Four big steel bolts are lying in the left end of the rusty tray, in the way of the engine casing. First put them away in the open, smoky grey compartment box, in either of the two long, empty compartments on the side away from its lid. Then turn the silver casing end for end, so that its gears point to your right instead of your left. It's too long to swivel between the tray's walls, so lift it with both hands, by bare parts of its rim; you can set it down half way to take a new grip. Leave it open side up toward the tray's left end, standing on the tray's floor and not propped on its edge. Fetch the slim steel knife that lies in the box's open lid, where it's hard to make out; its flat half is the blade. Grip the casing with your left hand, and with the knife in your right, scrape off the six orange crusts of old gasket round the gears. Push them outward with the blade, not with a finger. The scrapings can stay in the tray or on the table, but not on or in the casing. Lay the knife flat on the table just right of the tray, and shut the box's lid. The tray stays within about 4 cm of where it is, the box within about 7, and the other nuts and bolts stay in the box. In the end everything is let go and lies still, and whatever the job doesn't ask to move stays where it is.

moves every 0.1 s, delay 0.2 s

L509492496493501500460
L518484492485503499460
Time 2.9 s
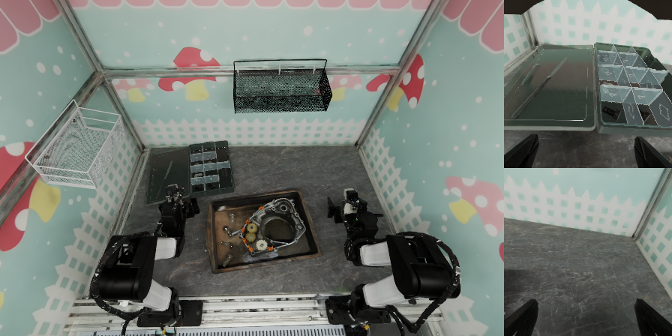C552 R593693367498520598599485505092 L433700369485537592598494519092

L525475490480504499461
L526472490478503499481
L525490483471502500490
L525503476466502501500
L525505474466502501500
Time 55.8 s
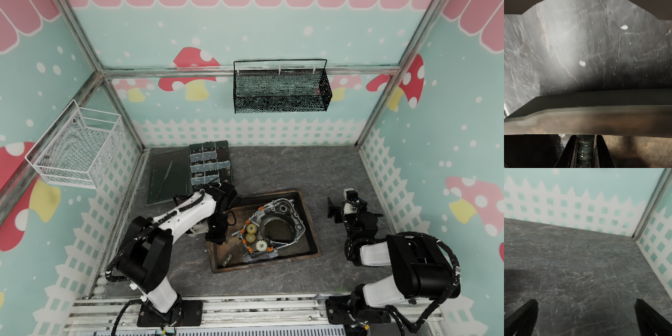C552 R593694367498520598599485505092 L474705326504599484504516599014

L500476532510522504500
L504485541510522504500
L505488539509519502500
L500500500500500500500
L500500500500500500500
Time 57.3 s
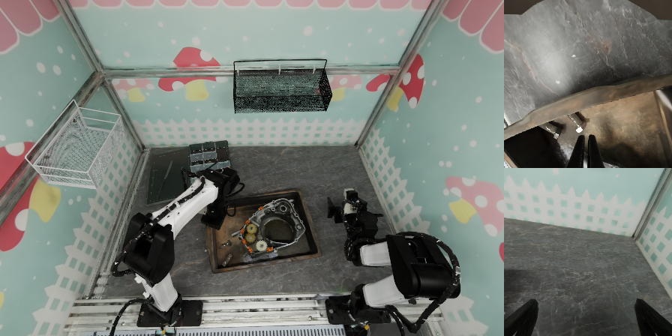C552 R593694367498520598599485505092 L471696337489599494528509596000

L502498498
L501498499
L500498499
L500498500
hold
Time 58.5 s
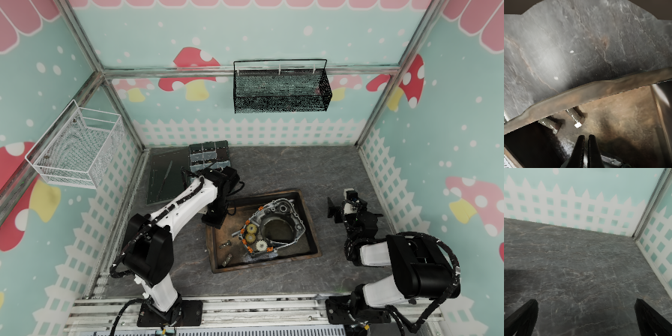C552 R593694367498520598599485505092 L471695337491599494528508596000

L516519488504492493500
L513514496504493494500
L512513500503495496500
L510513502503497497500
L509514500502498498500
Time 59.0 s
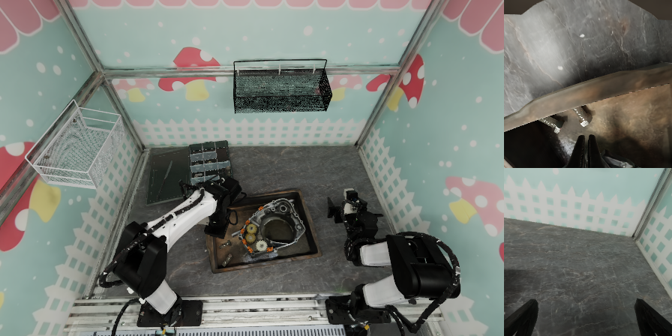C552 R593694367498520598599485505092 L475701331497600497521504598000

L507514499
L507512500
L507512500501498498500
L507513499
L505512498
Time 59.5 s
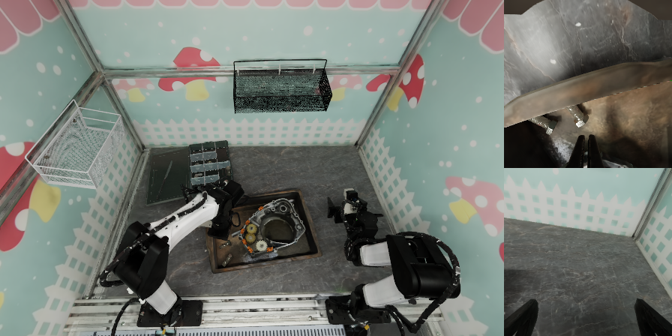C552 R593694367498520598599485505092 L477704332499600500519500598000

L504509499
L502507499
L501506499
L501506498
L501506499
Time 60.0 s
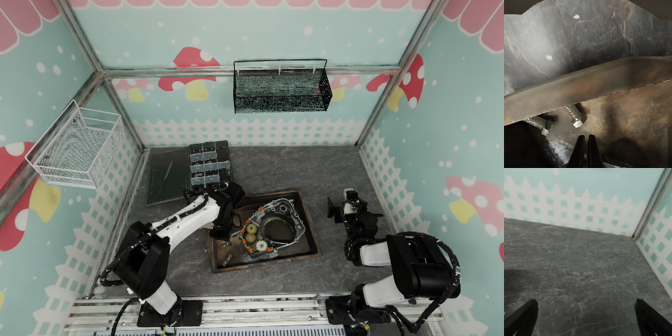C552 R593694367498520598599485505092 L478705332500600501518499598000

L501505499
L500504499
L500503499
L500503499
L499502500
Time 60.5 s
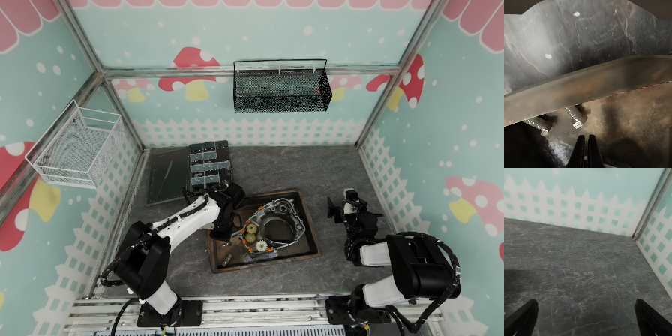C552 R593694367498520598599485505092 L479706331501600501518499598000

hold
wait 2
L506500501
L513500502
L520500503
L524496506
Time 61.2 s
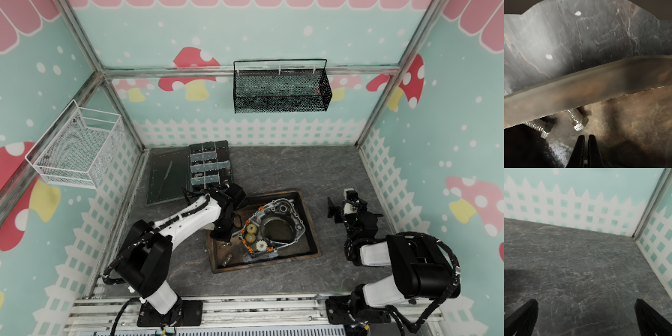C552 R593694367498520598599485505092 L479707331500600499518501598000

L518494507
L517494506502500497500
L511493504496498495500
L505492502491496494500
L505492502492496494500
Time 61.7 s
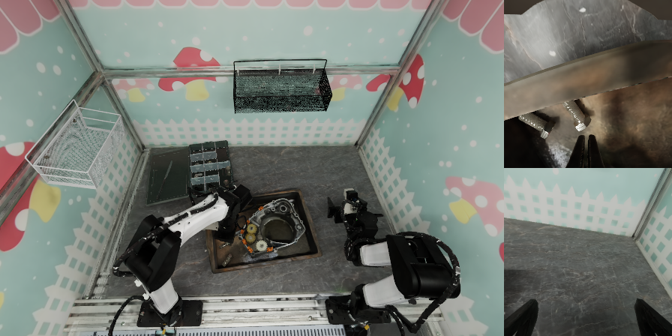C552 R593694367498520598599485505092 L480708330494600497517504598000

L503491500491496494500
L497490496489497496500
L493491494488497498500
L493492494490498499500
L493492492491498500500
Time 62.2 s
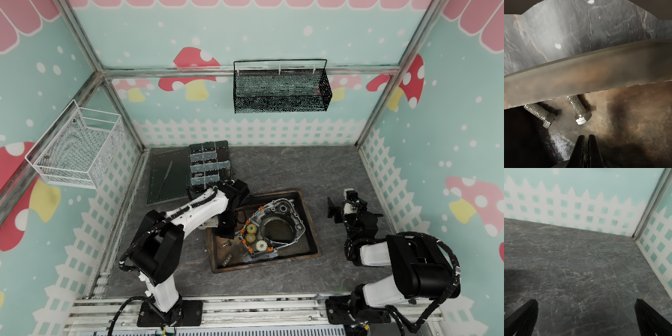C552 R593694367498520598599485505092 L481707331499599487512513598000

L494491491491498500500
L493490491490498500500
L491490491490497500500
L492491492490498500500
L494492493493499500500
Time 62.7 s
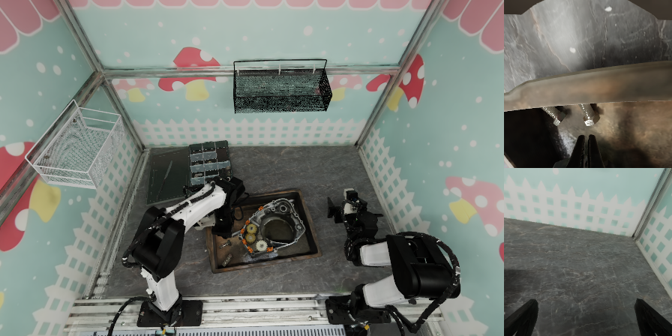C552 R593694367498520598599485505092 L479706329501597477508523597000

L496493495495500500500
L497493495496500500500
L498493496
L498494497
L498495498
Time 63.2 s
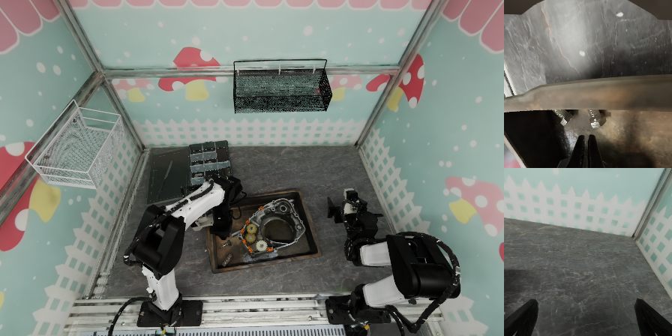C552 R593694367498520598599485505092 L478705328502596472507528596000

L498497498
L499499499
hold
hold
hold
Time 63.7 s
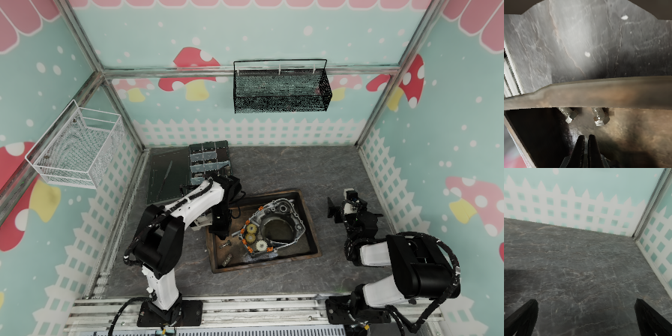C552 R593694367498520598599485505092 L477704327502595469507530595000

hold
L500511498504497497539
L500521496506495495539
L499520496506495495524
L503517502507496495500
L506515507508497495500
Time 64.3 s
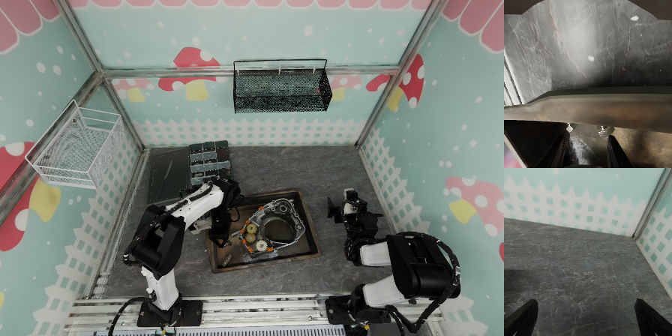C552 R593694367498520598599485505092 L476708324502595468506532595038

L505514504507498497500
L504514503505498498500
L504512504505498498500
L503512504504498498500
L502512502503498499500
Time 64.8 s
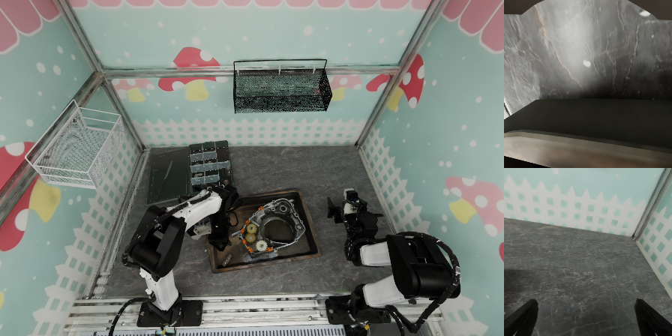C552 R593694367498520598599485505092 L476714324505596472505528596038

L502512501
L501513500
L500515500
L499514499
L498512499
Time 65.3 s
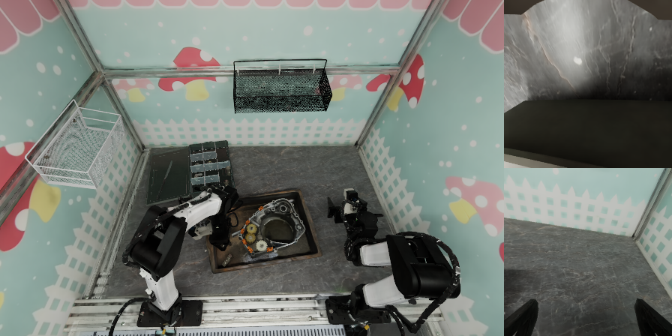C552 R593694367498520598599485505092 L477716325508596474504526597038

L497510498
L497509498
L497508497
L497508498
L496507498
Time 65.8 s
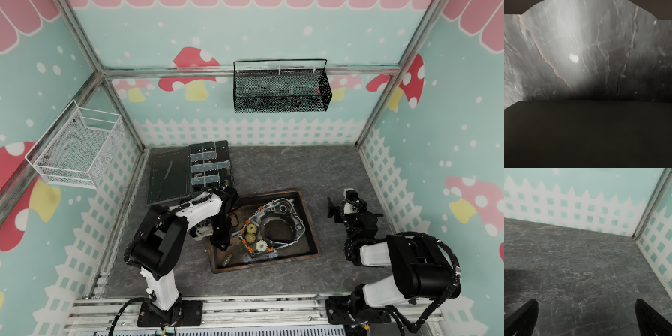C552 R593694367498520598599485505092 L478718326509596474504525597038

L495506498
L494505497
L494505497
L494504497500502503500
L494503497499501503500
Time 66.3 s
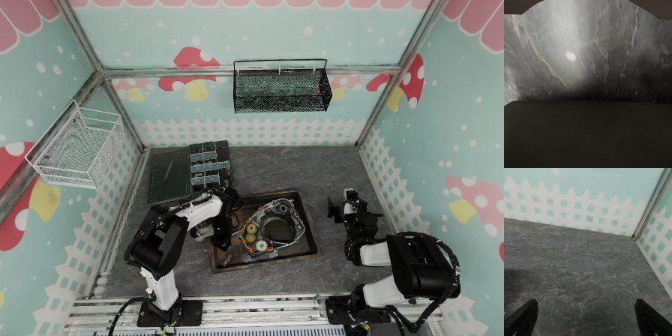C552 R593694367498520598599485505092 L479719326510596476503524597038

L494503496
L494502497
L494502496
L494502496
L494502497
L494502497
L494502496
L494502497499501502461
L494502497499501502461
L495502498500502502477
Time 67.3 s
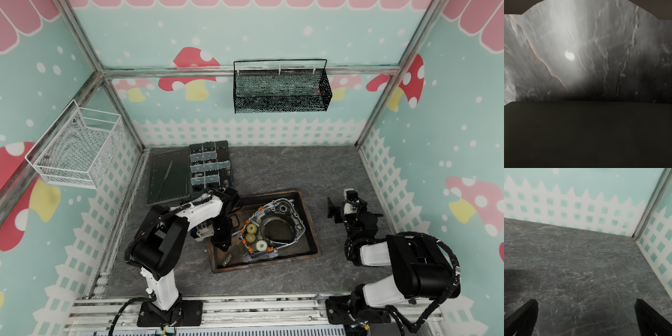C552 R593694367498520598599485505092 L479719325510596475503525597024

L495502499500502502477
L495502499500501502477
L495502499
L495502499
L495502499
L495502499
L495502499
L495502499
L495502499
L495502499
L495502499
L495502499
L495502499
L495502499
L495502499
L498489496
L501475494
L505454490
L509432488
L515419491504505500490
